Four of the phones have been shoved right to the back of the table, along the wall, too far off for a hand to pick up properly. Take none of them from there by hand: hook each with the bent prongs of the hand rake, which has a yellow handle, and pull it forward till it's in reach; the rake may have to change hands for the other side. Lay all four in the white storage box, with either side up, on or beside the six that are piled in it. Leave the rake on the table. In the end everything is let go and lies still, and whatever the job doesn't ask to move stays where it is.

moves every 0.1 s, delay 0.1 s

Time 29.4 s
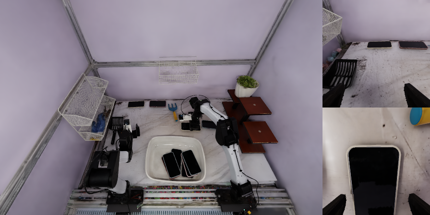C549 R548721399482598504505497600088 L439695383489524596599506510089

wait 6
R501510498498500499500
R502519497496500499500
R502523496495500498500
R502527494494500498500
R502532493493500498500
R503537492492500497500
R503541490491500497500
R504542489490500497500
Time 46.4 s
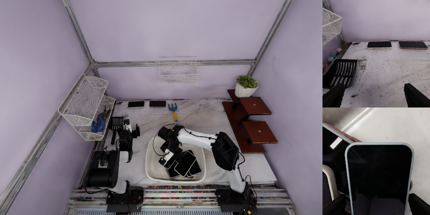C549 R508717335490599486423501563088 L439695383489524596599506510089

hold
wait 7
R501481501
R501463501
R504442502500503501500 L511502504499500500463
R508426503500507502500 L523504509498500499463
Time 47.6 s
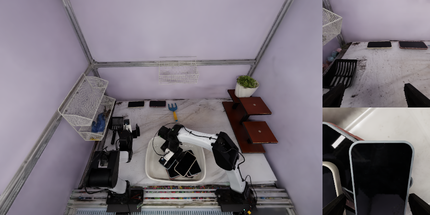C549 R507710336491599487423502564088 L441695384489525596599506509064

R530433505500521504500 L539506517496499499479
R551441510500534506500 L549508522494497498500
R567457514500545508500 L552510524493495498500
R568471517500550509500 L551514523492493498500
R561481518501552511500 L548517522491492498500
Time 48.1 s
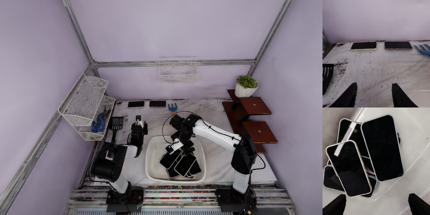C549 R528694340484599493454499589088 L463696392494528596600504505052

R555484522502553513500 L548519521491491499500
R553483524504553514500 L549518521491491499500
R553481526506553514500 L550519520490492499500
R554481526506553514500 L550520520490492499500
R554482526506553514500 L549521519489493500500
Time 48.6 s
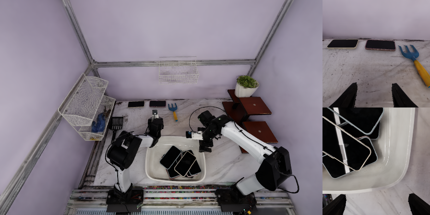C549 R558692348478597511530496595088 L490699404493536593600500508052

R556483527506552513500 L550523518489493501500
R556483527506552513500 L550525517488494501500
R557482527507552513500 L550526517488494502500
R558482527507552512500 L550526516488494502500
R537484520507535510500 L543531514489494503500
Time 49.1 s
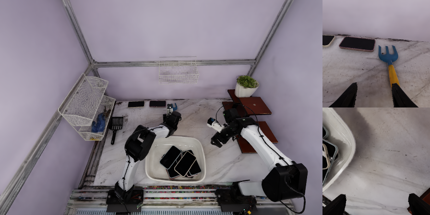C549 R584689355483594528585499553088 L515702415492544590599496510052

R516486514507519507500 L535536512489495504500
R500487510507507504500 L516546508490495505500
R496488508507502503500 L501552507492495505500
R496488508507501503500 L492542502494496505500
R496488507507500502500 L492526500496497504500
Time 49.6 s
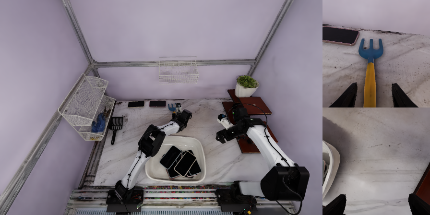C549 R588689357484594531591501542088 L524715419490551586599498512052

R496489506506499502500 L494509500499497503500
R497492505505499501500 L496503500500498502500
R498496503 L496503501500498502500
R499498502 L496503501500498502500
L496503500500498502500
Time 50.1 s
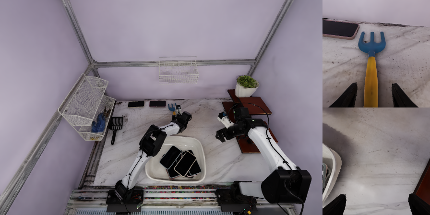C549 R587686358483592536591500542088 L524716419489551585599500513052

L496503500
L497504500
L498504500
L499504500
L499503499
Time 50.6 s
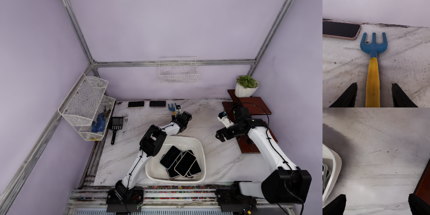C549 R587686359483591536591500542088 L523717419487551585599501514052

hold
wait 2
L499509499
L498518498
L498527498
L498535497
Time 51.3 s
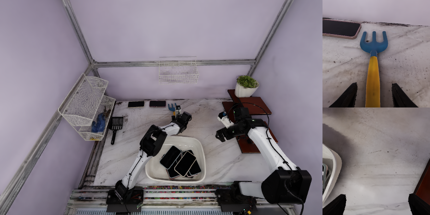C549 R587686359483591537591500542088 L523720419487551585599501514052

L498536498
L499534499
L499524499
L498525496
L498514494496501502460
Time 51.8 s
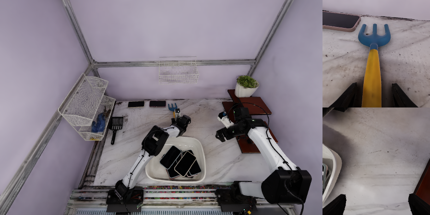C549 R587686359483591537591500542088 L523725420486547587599498516043

L498503493495502502460
L498503493494502502466
L499504493494502502478
L499504493494502502478
L499503493495502502478
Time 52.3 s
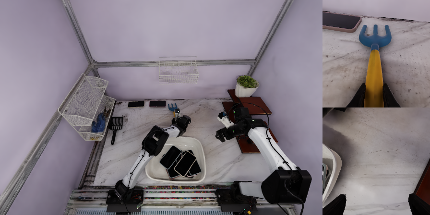C549 R587686358483592536591500542088 L523725420486547587599499517024

L499487491495503502490
L499470489495502502490
L496449487494503501490
L495432488496503500490
L480426490495505497490
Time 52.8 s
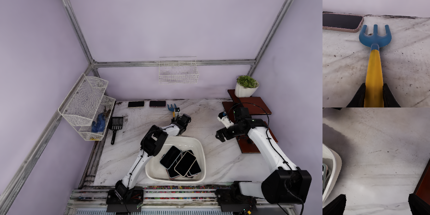C549 R587686358483592536591500542088 L520717416485554583599505515024

L466429491494507496490
L448443492490508496490
L439457494487510497490
L439467493486512498490
L444470490485514498490
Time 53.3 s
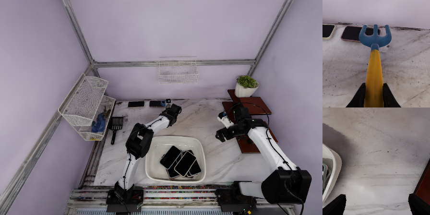C549 R587686358483592536591500542088 L496700415490567574599503511024

L454473495487516497490
L462474503488516497490
L480483517493514497490
L497487531498511497490
L511498540501509497490
